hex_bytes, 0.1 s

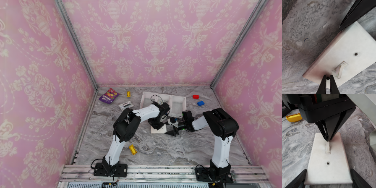R 159 872 410, -93 36 1, 2 3 100, 70. L 78 858 412, -2 100 -1, 63 1 -78, 5. Camera 897, -2 76 65, 100 3 0

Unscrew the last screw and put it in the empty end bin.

8008008008008008007D58008008008027FF5E9FFF
